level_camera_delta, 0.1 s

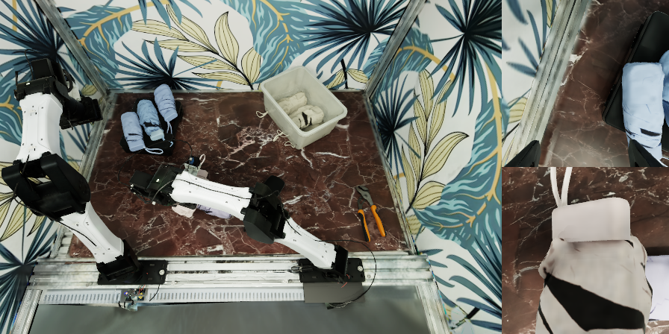R -184 794 323, 9 92 39, 95 4 -31, 34. L -511 680 532, -15 91 39, 94 0 35, 71. Camera 881, 1 88 47, 100 -1 0

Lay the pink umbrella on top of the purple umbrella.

R500504500500500500466 L500500500500500500501
